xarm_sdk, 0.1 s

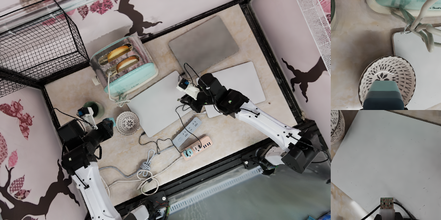R 389 -42 137, 28 63 -72, 62 -69 -36, 13. L 416 290 169, 33 -35 -88, 2 -93 38, 26. Camera 327 70 959, 7 -3 -100, -39 -92 0
right.set_servo_cartesian([389.5, -41.8, 137.2, -153.2, -36.0, 25.5])
right.set_gripper_position(117)
left.set_servo_cartesian([416.1, 290.2, 168.9, 156.8, -17.5, 8.8])
left.set_gripper_position(234)

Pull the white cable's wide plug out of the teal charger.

right.set_servo_cartesian([402.3, -32.3, 116.9, -165.6, -35.4, 34.7])
right.set_gripper_position(0)
left.set_servo_cartesian([440.6, 325.3, 152.3, 167.0, -18.5, 6.7])
left.set_gripper_position(0)
